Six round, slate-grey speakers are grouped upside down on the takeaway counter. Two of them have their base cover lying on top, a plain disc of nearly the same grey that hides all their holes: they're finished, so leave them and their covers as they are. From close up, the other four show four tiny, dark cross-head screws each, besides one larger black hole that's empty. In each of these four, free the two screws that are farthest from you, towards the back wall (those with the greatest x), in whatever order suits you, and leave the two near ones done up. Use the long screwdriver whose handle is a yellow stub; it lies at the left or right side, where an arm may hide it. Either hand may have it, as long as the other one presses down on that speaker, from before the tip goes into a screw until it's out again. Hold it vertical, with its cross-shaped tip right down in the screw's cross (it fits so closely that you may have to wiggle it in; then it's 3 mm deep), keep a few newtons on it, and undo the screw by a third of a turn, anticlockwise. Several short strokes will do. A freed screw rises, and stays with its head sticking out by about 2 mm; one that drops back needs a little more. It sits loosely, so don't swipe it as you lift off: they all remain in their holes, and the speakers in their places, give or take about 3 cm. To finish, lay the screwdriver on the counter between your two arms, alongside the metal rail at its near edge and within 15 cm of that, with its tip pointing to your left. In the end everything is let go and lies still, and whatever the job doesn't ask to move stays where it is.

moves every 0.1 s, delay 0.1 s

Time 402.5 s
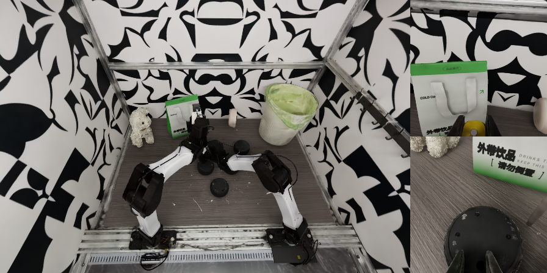C551 R491714394435550557566501575022 L493651406494510599600496507022

R504514496496500497500 L520499494504542503490
R504514496496499496500 L520499492504542503490
R504514496496499496500 L519499489504543503490
R504514496496500496500 L519498486504543503490
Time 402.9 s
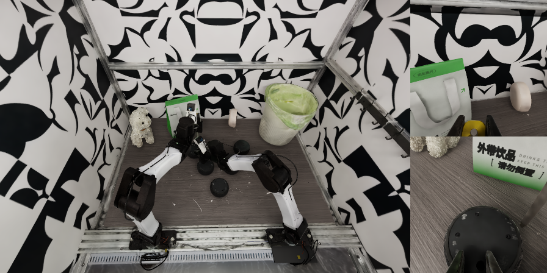C551 R491714394435550557566501575022 L494653407527511596596497473022

R504514496496500496500 L518498484505543502490
R504514496496500496500 L518499482505543502490
R504514496496500497500 L518501482504543502490
R504514496496500497500 L517503484504543503490
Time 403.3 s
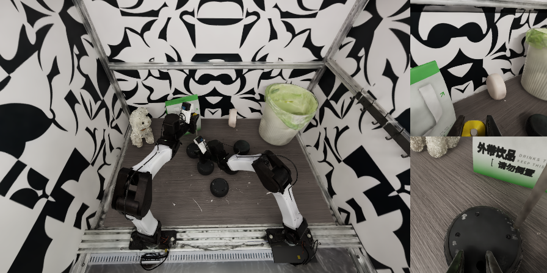C551 R491714394435550557566501575022 L494652404558510581581498442022

R504514496496500496500 L515506486503542503490
R504514496496499496500 L512510486503541503490
R504514496496499496500 L508516489502533503490
R504514496496500496500 L505521493501526502490
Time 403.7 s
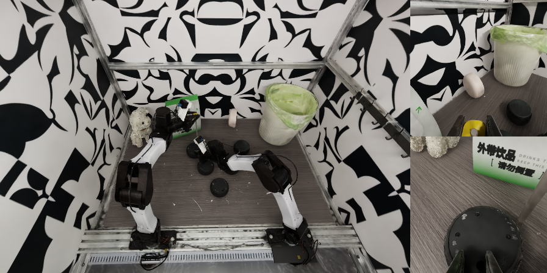C551 R491714394435550557566501575022 L495652404581509558558501419022

R504514496496500496500 L504519493500518501490
R504514496496500497500 L504514494500512501490
R504514496496500497500 L503508494501508500490
R504514496496500497500 L502504495502506500490
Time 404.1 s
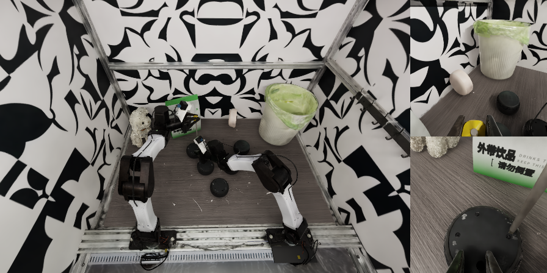C551 R491714394435550557566501575022 L495656403587511548549500413022

R504514496496499496500 L501504497502505500490
R504514496496499496500 L501504498502505500490
R504514496496500496500 L501504499501504500490
R504514496496500496500 L500503500
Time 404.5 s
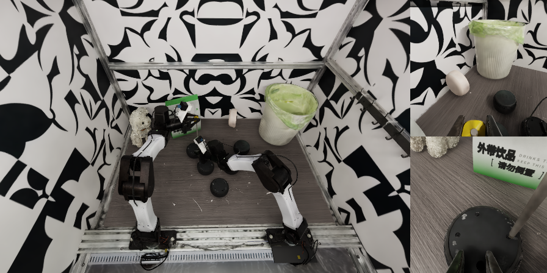C551 R491714394435550557566501575022 L496657402589510545545500411022

R504514496496500496500
R504514496496500497500
R504514496496500497500 L500498501
R504514496496499496500
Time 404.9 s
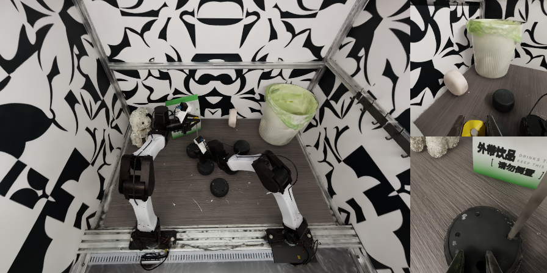C551 R491714394435550557566501575022 L496657402589510544544501410022

R504514496496499496500
R504514496496500496500
R504514496496500496500
R504514496496500496500
R504514496496500497500 L501503505497499501490
R504514496496500497500 L503505510494499501490
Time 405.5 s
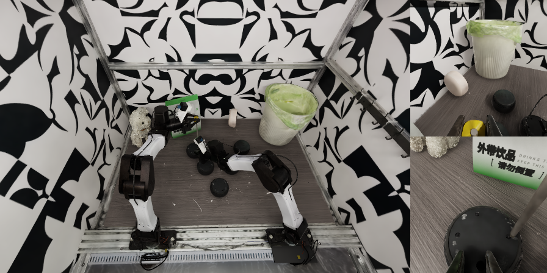C551 R491714394435550557566501575022 L496657403589510544544501410022

R504514496496499496500 L503505509494499501490
R504514496496499496500 L503507504495499501490
R504514496496499496500 L502508500495499501490
R504514496496500496500 L502507499496499501490
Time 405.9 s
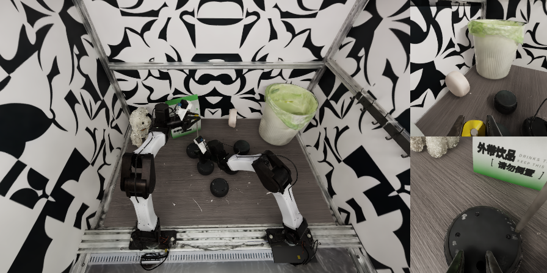C551 R491714394435550557566501575022 L496656405589511544544500410022

R504514496496500496500 L502506500497499501490
R504513496496500496500 L502505500497499501490
R504514496496500496500 L501506500
R504514496496500497500 L501507500
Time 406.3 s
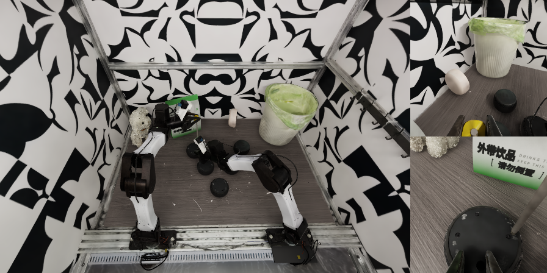C551 R491714394435550557566501575022 L496658405589512544545498411022

R504514496496500497500 L500512500496499501490
R504514496496499496500 L500518500493499501490
R504514496496499496500 L503517504491500501490
R504514496496500496500 L505513509490500501490
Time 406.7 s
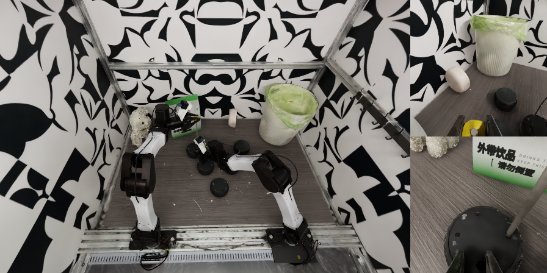C551 R491714394435550557566501575022 L496658405588513545545497411022

R504514496496500496500 L495510509493500496490
R504514496496500496500 L485507506497500492490
R504514496496500497500 L487511491502500494490
R504514496496500497500 L491515480506499497490
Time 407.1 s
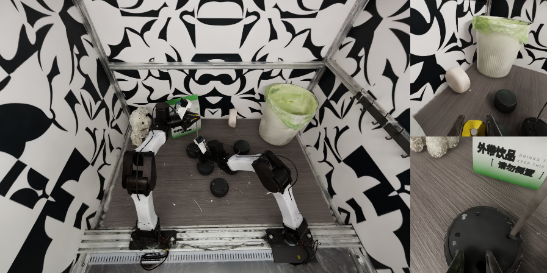C551 R491714394435550557566501575022 L494658407589510544545492411022

R504514496496499496500 L506520477503499506490
R504514496496499496500 L517526480498499513490
R504514496496500496500 L520524497490499513490
R504514496496500496500 L519521509484499511490
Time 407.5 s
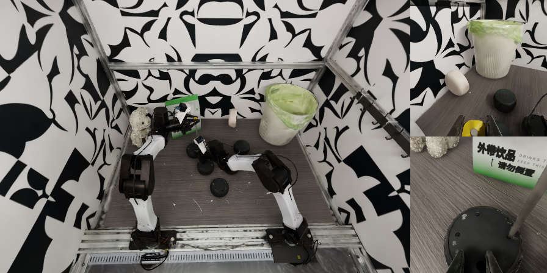C551 R491714394435550557566501575022 L497658402589512544544503410022

R504514496496500496500 L503514519483499502490
R504514496496499497500 L488507524486499494490
R504514496496499497500 L478506510494499490490
R504514496496500496500 L473505499501500488490
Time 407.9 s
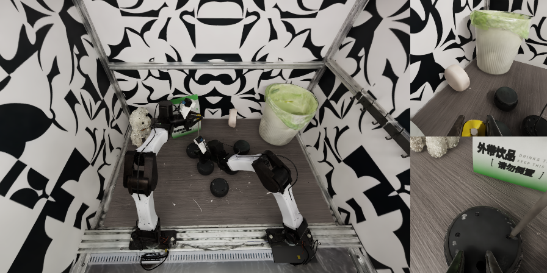C551 R491714394435550557566501575022 L497659409588516544545492411022

R504514496496500496500 L486512483505499494490
R504514496496500496500 L500518473507498501490
R504514496496500497500 L516522477502498509490
R504514496496500497500 L525527484495498515490
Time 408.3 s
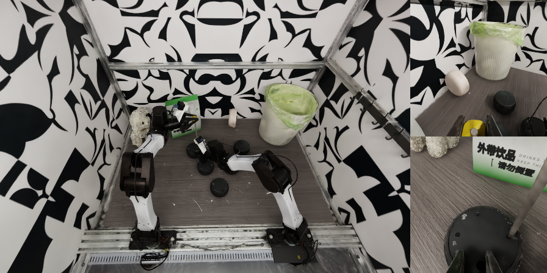C551 R491714394435550557566501575022 L494658403589508545545500411022

R504514496496500496500 L524523500487500512490
R504514496496499496500 L519518511482500508490
R504514496496499496500 L500514516483500500490
R504514496496500496500 L488511514487500495490
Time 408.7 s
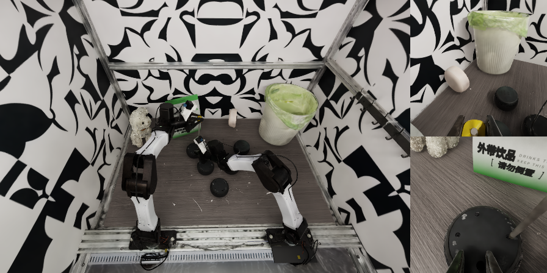C551 R491714394435550557566501575022 L500659407588518545546498411022

R504514496496500496500 L482508509491501492490
R504513496496500497500 L485508506493501493490
R504514496496500497500 L488508499497500495490
R504514496496499496500 L491508492501500497490
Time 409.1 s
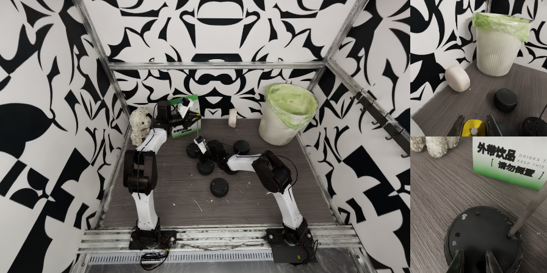C551 R491714394435550557566501575022 L496659409589515544545492411022

R504513496496499496500 L492508488503500498490
R504514496496500496500 L492509488503499499490
R504514496496500496500 L499506490502499501490
R504514496496500496500 L504503492501500503490
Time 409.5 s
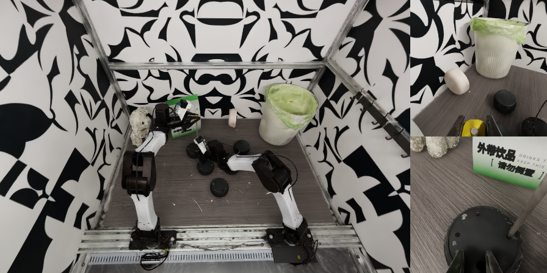C551 R491714394435550557566501575022 L496658406589511544544496410022

R504514496496500497500 L504504494
R504514496496500497500 L502504494
R504514496496499496500 L501504496
R504514496496499496500 L500504496
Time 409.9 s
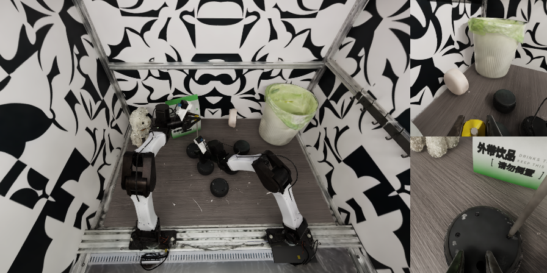C551 R491714394435550557566501575022 L496658406590511543543497410022

R504514496496500496500 L500504497
R504514496496500496500 L500504497
R504514496496500496500 L499504497
R504514496496500497500 L498504498
